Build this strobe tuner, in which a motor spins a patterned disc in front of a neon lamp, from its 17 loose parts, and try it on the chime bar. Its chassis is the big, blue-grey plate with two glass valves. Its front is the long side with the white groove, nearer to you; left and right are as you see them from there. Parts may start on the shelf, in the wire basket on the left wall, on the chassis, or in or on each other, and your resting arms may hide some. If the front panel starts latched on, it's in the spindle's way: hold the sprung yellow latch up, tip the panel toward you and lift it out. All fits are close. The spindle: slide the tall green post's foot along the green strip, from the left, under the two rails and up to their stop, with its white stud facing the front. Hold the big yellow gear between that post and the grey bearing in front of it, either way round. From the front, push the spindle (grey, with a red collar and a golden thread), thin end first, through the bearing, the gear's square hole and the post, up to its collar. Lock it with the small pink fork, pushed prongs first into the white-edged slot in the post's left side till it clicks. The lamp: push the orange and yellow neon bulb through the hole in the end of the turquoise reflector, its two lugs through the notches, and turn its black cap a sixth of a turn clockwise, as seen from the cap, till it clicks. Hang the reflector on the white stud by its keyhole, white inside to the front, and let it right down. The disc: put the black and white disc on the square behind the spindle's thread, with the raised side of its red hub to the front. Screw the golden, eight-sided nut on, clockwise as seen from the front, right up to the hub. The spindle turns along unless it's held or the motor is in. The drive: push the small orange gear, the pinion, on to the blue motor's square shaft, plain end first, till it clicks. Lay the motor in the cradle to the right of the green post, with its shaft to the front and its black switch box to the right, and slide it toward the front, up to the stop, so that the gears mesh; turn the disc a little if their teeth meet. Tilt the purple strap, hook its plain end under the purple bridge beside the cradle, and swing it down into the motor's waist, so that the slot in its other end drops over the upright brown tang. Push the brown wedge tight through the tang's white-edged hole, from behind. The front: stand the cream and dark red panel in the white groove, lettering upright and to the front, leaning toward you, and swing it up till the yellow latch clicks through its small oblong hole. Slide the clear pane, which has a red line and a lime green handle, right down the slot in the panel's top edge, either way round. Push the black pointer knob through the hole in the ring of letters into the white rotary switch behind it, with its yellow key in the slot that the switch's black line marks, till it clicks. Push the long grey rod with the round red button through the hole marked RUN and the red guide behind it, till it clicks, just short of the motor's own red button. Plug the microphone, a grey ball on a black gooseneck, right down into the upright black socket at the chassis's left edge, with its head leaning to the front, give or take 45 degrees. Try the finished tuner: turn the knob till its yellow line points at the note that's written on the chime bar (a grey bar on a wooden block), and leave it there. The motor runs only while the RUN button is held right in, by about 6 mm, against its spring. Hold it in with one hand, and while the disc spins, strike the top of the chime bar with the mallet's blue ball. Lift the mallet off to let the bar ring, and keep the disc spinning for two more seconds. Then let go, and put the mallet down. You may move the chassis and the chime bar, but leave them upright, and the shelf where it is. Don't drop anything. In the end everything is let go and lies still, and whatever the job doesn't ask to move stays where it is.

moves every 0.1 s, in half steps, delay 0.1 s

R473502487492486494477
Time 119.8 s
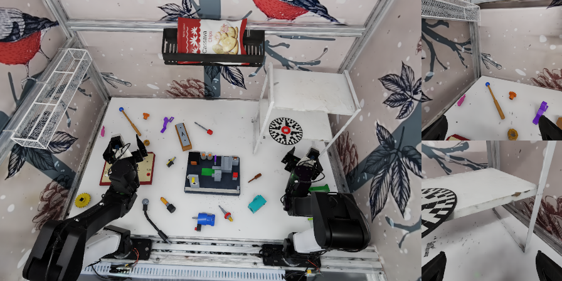C558 R597704363546517587587509452095 L419683368468503595595499532094

R446504473483474489477
R426506460477462485489
R415514455471458484500
R417530452463456482500
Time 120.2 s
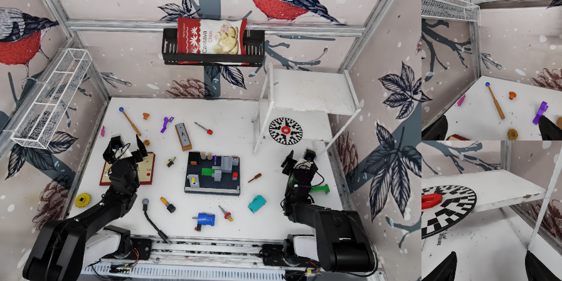C558 R589700358535517592593503464072 L419683368468503595595499532094

R415542451459456480500
R417552446455456478500
R417558444451456477500
R419558442451456477500
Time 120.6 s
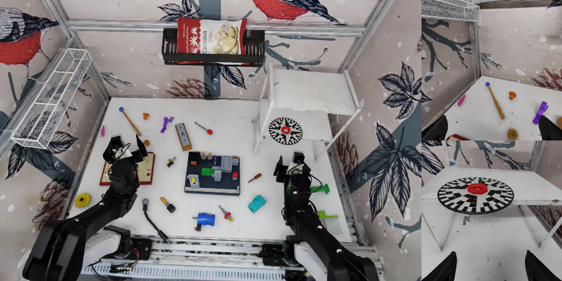C558 R576699352516526595599491486072 L419683368468503595595499532094

R421546444453456477500
R423534446457456478500
R423530446459456478500
R425530444461458478500
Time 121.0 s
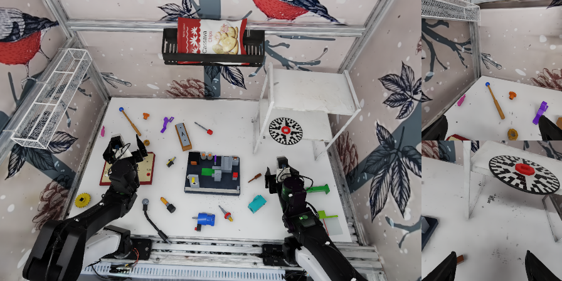C558 R563702344498542591597480511072 L419683368468503595595499532094

R425526444463458478500
R429522444465458478500
R431516444467460478500
R431516444467460478500
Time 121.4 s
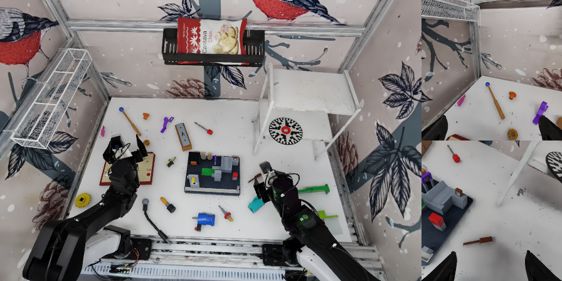C558 R549703337482556581589474537072 L419683368468503595595499532094

R431518444467460478500
R435518446467462480500
R435516446469462480500
R433516444469460480500
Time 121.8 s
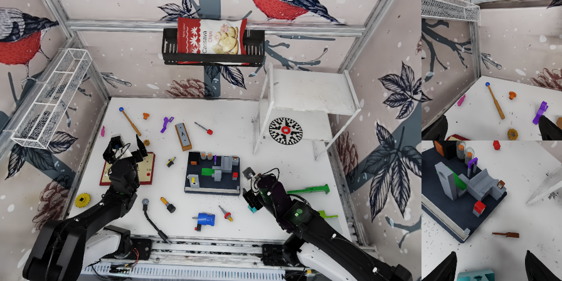C558 R537705329472570566575473560072 L419683368468503595595499532094

R431516444471460482500
R431516444469460482500
R431516442469458482500
R429516442469458482500
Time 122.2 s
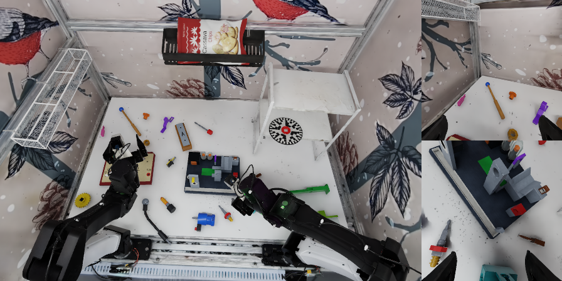C558 R526707323469580551560476576072 L419683368468503595595499532094

R429518440471458482500
R429522440469456482500
R430526438469456480500
R455518452477468485500
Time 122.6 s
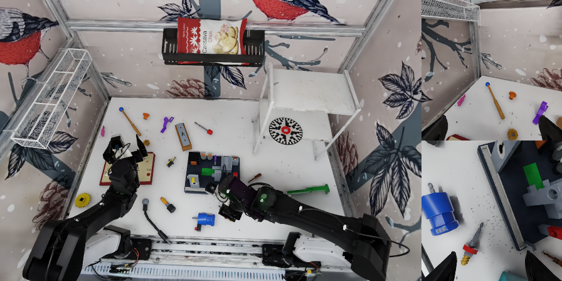C558 R513709316467589532540483590072 L419683368468503595595499532094

R461518454479470487500
R468518456479472487500
R462518456477472487500
R474516463481478489500
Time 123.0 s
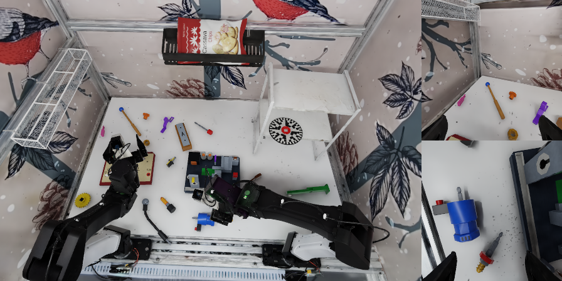C558 R504712310469593518524490596072 L419683368468503595595499532094

R484518467483482491500
R488518471487486491500
R486522471487486491500
R489520475487488491500
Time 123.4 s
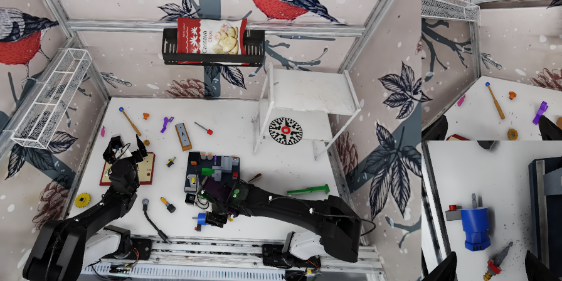C558 R500714308470595512518493598072 L419683368468503595595499532094

R491518476488488493500
R491514478490490495500
R493514476490490495500
R491516476490488495500
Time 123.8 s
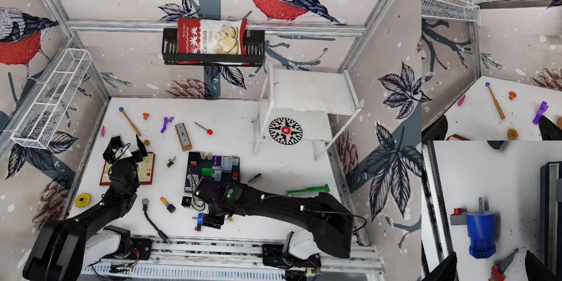C558 R499716307472595509515495599072 L419683368468503595595499532094

R493512480492490494500
R495508484492492496500
R499504486494494496500
R499504486494496496500
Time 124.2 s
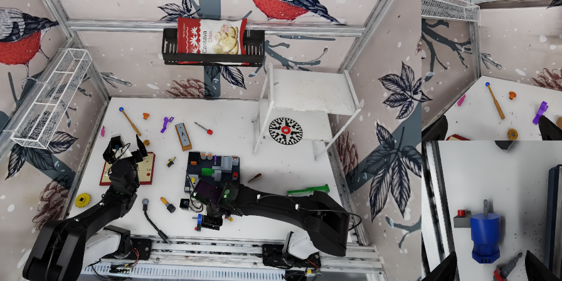C558 R497717306472596507512497599072 L419683368468503595595499532094

R501504486494496496500
R503506486494496496500
R505506488494496496500
R505504490496498496500
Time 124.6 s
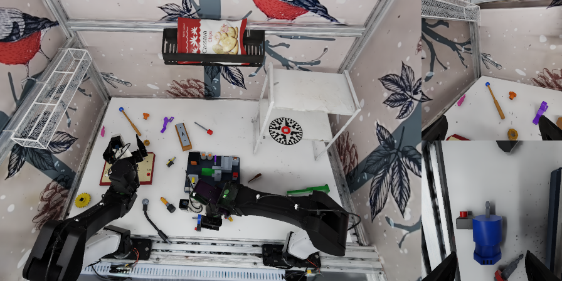C558 R497717305472596505511498599072 L419683368468503595595499532094

R506502494
R504502496
hold
hold
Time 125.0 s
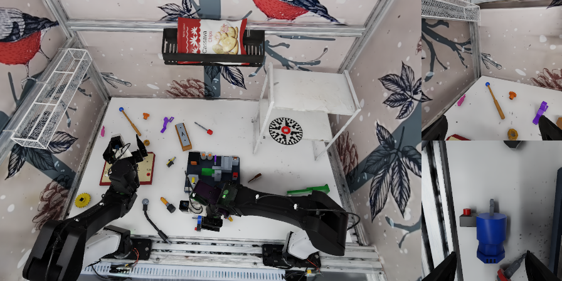C558 R497718304473596504510499599072 L419683368468503595595499532094

hold
R500516500
R498534500500504502500
R492554500
R490566501
R486560503
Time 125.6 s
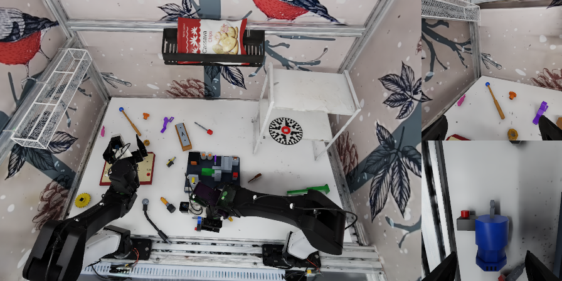C558 R497724304475597503510500600072 L419683368468503595595499532094

R484542505
R486528505502504506500
R492518504502504504500
R498516502
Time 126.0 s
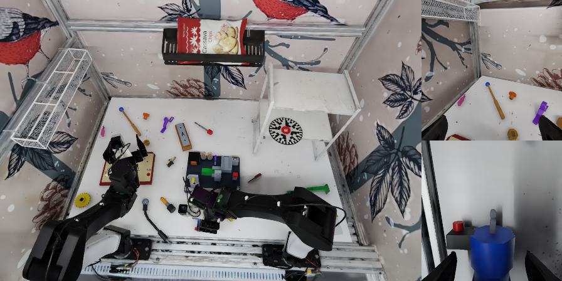C558 R495728304473596504510499600072 L419683368468503595595499532094

R502514500500504500481
R504512498500504500481
R506512498500504500490
R506512500
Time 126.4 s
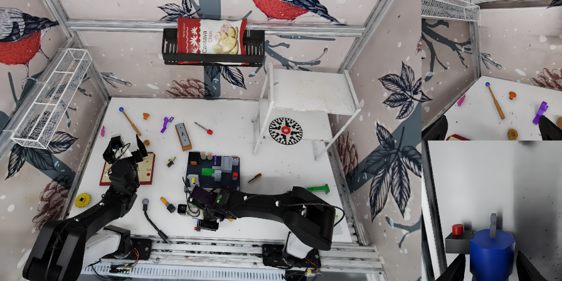C558 R494729304473596504510499599054 L419683368468503595595499532094

R504508500
R502504502
hold
hold
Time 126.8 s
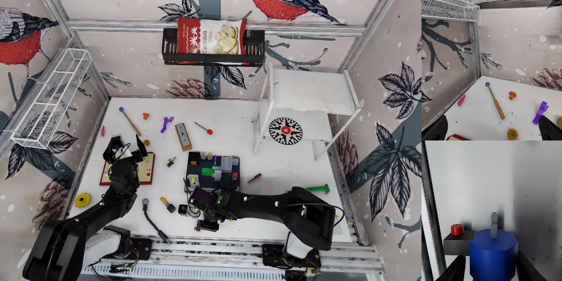C558 R495730304472596504511499599054 L419683368468503595595499532094

R502500502500500500460
R500500502500500500460
R502500502500500500460
R502500502500500500460
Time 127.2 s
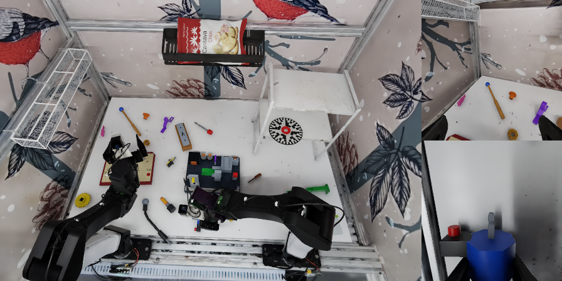C558 R495730304472596504512499599042 L419683368468503595595499532094

R502500502500500500460
R502478500
R502456500
R502456502
R496458504
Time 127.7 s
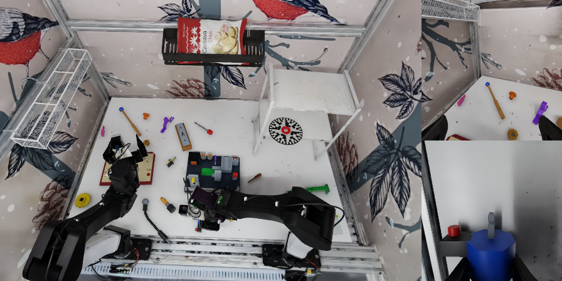C558 R496729304475597503511500599042 L419683368468503595595499532094

R490462505
R490468507502500506490
R488468507502500506490
R484466509504500508490
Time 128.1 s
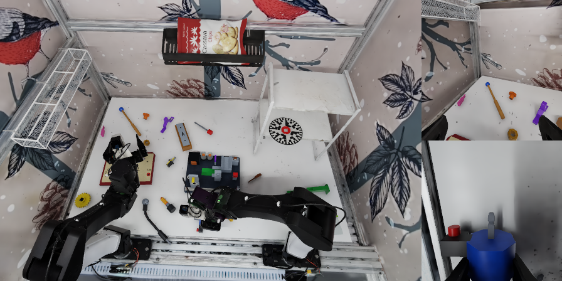C558 R497729303477597502511501599042 L419683368468503595595499532094

R484470507504500508490
R492482504502500506490
R498494502
hold
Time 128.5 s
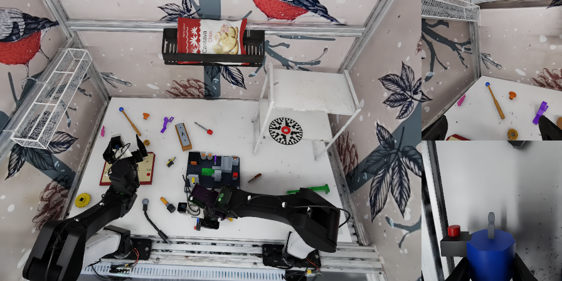C558 R495725304473596504512499599042 L419683368468503595595499532094

hold
hold
hold
L499514526488506501460
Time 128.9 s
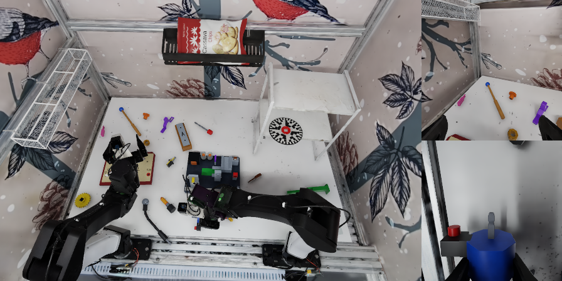C558 R495725304473596504512500599042 L419683368468503595595499532094

L497530554476512499460
L497530560474514499478
L504532568472520498500
L510538572468524498500
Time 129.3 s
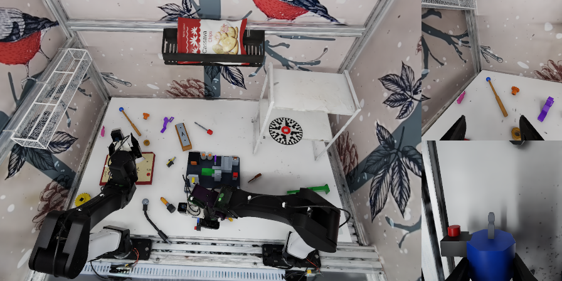C558 R495725304473596504512500599042 L417687375471514595596503529054

L509532560472522498500
L511534561468524496500
L512538565464526498500
L509532558470522498500
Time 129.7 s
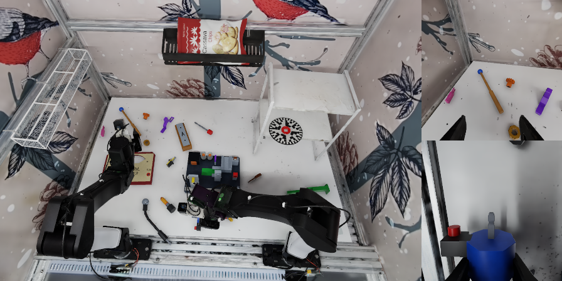C558 R495725304473596504512500599042 L416692386480529593598505520054

L509538558468524500500
L509544558464524500500
L505534552470520500500
L505536556468522500500
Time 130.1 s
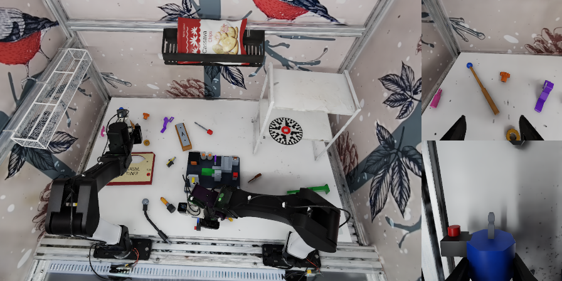C558 R495725304473596504512499599042 L417697395487542590599506511054

L505542556464524500500
L505540554468522500500
L505546552466522500500
L507552550464522500500
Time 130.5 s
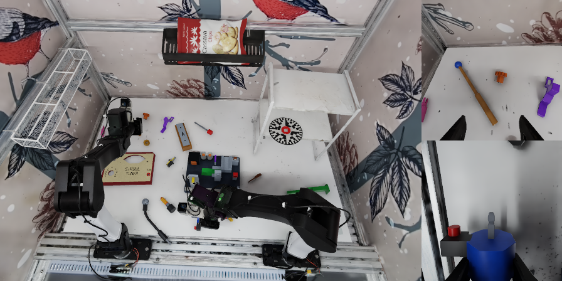C558 R495724304473596504512499599042 L417703406496557582600506501054

L505548554466520500500
L503554554466520500500
L503558550466520500500
L503558550466520500500
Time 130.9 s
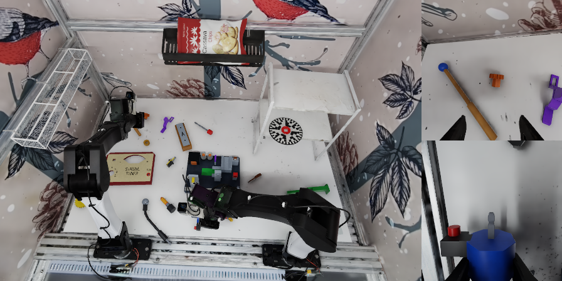C558 R495725304473596504512499599042 L417710418502568573599506491054

L502548530472516498500
L503544518476514497500
L503538512482510497500
L503534516486510499500
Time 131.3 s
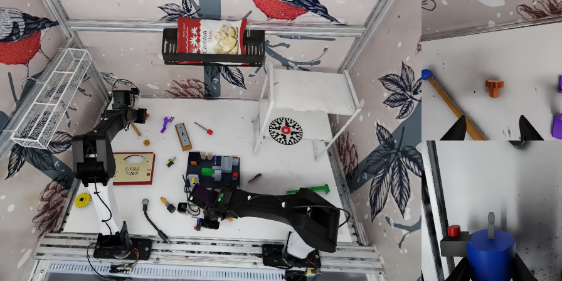C558 R495725304473596504512499599042 L417715424506575566599504486054

L501532514486508499500
L501528512488508499500
L501520510490506499500
L498520508492506498500
